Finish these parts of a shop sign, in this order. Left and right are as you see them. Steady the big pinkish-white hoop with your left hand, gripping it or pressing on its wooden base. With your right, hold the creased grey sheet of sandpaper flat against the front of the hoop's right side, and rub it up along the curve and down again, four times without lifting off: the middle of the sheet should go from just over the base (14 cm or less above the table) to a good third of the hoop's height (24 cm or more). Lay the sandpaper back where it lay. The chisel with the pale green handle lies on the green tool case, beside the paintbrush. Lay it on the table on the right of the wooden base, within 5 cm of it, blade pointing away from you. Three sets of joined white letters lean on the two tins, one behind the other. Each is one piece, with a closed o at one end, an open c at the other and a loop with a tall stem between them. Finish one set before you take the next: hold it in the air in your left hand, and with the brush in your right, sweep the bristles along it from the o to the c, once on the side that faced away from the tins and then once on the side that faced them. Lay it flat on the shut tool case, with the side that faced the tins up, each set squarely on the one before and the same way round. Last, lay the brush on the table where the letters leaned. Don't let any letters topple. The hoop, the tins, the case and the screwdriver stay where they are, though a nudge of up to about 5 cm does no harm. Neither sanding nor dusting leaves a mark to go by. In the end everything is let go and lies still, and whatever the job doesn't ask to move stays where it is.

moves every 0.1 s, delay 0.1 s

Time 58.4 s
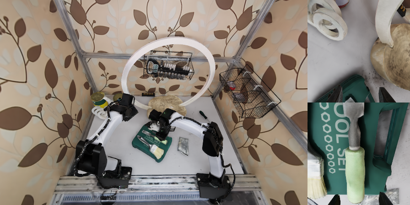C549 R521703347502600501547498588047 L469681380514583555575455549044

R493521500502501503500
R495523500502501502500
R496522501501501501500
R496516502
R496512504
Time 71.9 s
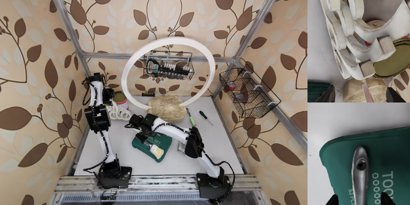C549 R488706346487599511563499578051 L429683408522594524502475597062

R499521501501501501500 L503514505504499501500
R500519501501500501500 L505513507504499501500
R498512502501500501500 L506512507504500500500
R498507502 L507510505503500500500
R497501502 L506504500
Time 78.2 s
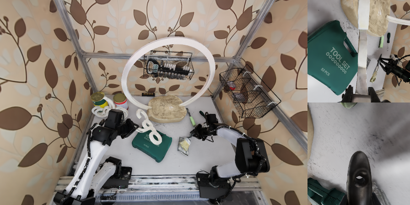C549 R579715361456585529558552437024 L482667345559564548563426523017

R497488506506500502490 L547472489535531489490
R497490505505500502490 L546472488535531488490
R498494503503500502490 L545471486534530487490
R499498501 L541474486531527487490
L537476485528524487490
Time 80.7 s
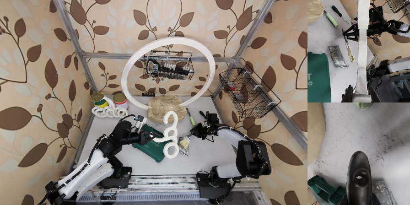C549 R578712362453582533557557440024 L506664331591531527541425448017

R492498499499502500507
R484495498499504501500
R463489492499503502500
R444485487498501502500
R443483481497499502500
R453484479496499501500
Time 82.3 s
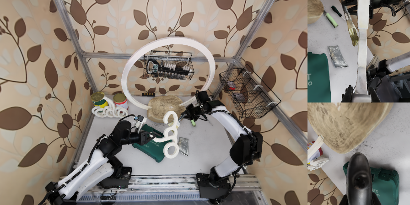C549 R557675381450582528557555439025 L506664331591531527541425448017

R505464540494498500500
R506469538497497500500
R512482532502497500500
R518492528507497500500
R536513512508499499500
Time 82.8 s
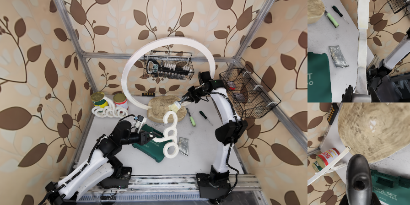C549 R560660400449579532556560442025 L506664331591532528542425449017

R549525506511501498500
R556526482513506496500
R555508467519511495500
R543486447524514493500
R534474437527516490500
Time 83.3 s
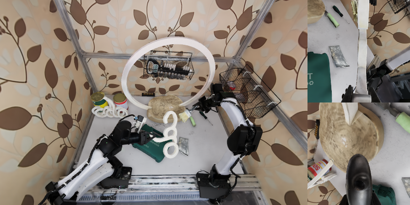C549 R581675389455580539551559437025 L506664331591532528542425449017

R528477431525519489500
R528485430522522488500
R522497432517527488500
R515505434513531487500
R503505442513529489500
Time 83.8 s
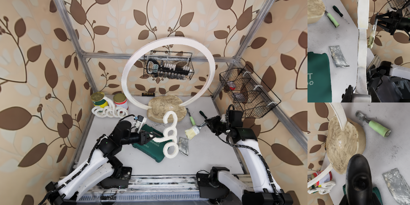C549 R590669354476569568545570445025 L506664331591532528542425449017

R500503448514528491500
R493502462513522493500
R488502474512517494500
R483499491510512496500
R479498503508507498500
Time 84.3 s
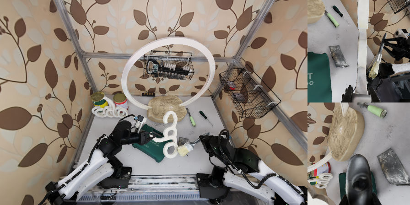C549 R574672331479561576550574454025 L506664331591532528542425449017

R483485525507504499500
R481474538507498500500
R487460555507498500500
R488448565507496501500
R489442571507497501500 L501500498
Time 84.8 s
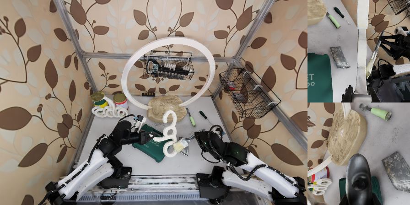C549 R571670340487562577550572451025 L506664332590532529543426449017

R490443571506496501500 L501500497
R491448568504496500500 L500500498
R493452567503497500500 L500500498
R495449566505498500500 L500500498
R497450565505500500500 L501500497
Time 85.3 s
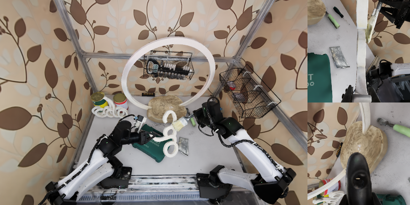C549 R569651370488563577548571449025 L506664332591532528542425449017

R498459550505500500500
R500467538506502501500
R501480520504501500500
R500487511503501499500
R500493507 L499501502
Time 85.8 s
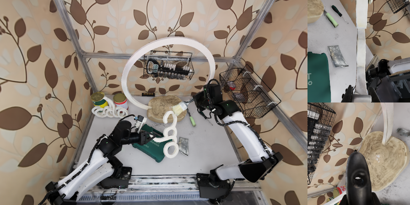C549 R569641383488559580546575452025 L506664331591531527541425449017

R500495506 L499501502
R501495507 L499501502
R500494508502501498500
R501495507
R502496505
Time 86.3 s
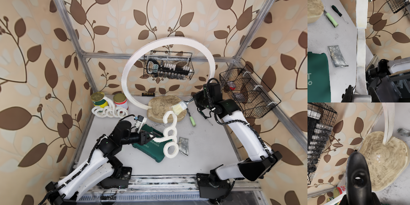C549 R568640384488559580546574452025 L506664331591531527541425449017

R503497502
R502497502
R501498501
hold
hold
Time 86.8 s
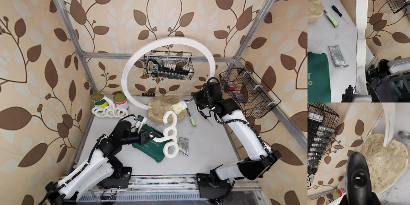C549 R569639385489559580547574452025 L506664331591531527541425449017

hold
hold
R498499500500496501490 L501500496499502500490
R497499499499493501490 L502499492497504499490
R503503495499491502490 L498505488493506497490
R510505491499491503490 L494509486488508494490
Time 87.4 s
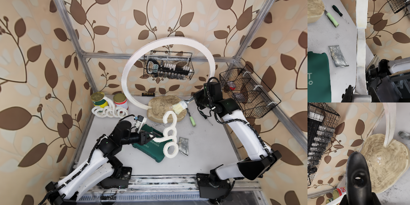C549 R569639385488559580548574453025 L506664331591532527541425449017

R517518481498491502490 L483524490482506493490
R519529472496491502490 L475536495478503492490
R519537466495491502490 L468546499476499492490
R519539467496491503490 L466548499476499492490
R516541469496491503490 L467544500477498491490
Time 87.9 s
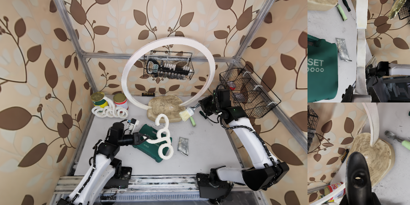C549 R582652377484564575550571450025 L494680335591531529539412472017

R514541472496491504490 L470541502478498489490
R503543478495489505490 L475537502478498488490
R495546483494487506490 L478531502479497486490
R485551488492485507490 L487521499485498487490
R480554490490484508490 L493512498491499488490
